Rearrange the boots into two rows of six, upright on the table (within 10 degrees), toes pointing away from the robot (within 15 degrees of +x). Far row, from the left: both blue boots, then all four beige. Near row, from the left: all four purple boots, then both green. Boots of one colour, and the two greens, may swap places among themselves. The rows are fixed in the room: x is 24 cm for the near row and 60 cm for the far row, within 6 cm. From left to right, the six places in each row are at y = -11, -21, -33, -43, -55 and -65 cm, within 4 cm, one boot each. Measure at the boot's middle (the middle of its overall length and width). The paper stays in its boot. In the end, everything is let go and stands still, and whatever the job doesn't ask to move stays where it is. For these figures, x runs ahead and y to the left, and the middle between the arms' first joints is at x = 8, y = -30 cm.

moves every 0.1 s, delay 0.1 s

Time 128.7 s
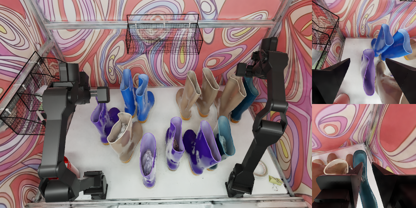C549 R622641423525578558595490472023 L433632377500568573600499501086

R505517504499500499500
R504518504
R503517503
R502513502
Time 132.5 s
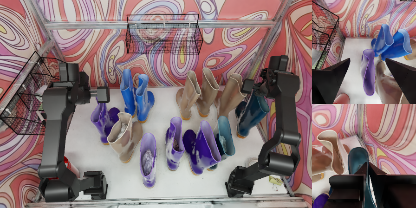C549 R621640392533577555591489460002 L433632377500568573600499501086

R470501445499490500498
R469501446499489500498
R469502451500488500498
R470503455500488500498
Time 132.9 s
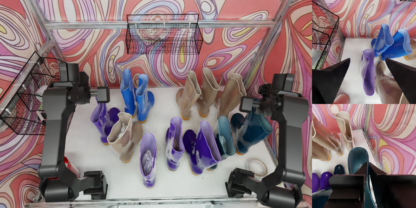C549 R607639367524577559596490474002 L433632377500568573600499501086

R475508463500489500498
R480511470500491500498
R488517481500494500498
R492520489500496500498
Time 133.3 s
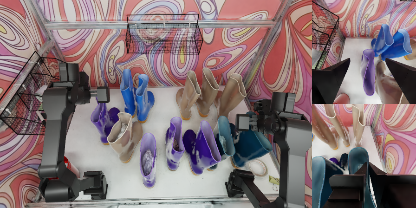C549 R597642352515576563599490488002 L433632377500568573600499501086

R497518496
R499513499
R500507500500501500522
R500503501500500500522
